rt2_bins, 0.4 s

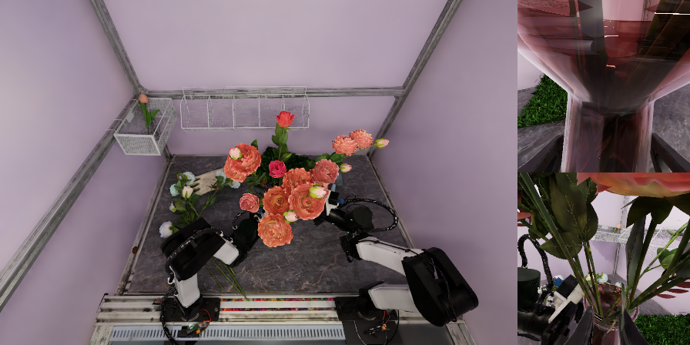R 284 -82 261, 42 88 21, 89 -45 12, 24. L 330 11 123, 82 -56 -9, -57 -82 0, 80. Camera -121 60 878, 65 0 -76, 0 -100 -1

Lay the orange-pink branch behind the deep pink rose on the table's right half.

0 122 123 138 139 123 117 191 128 127 119 128 127 127 149
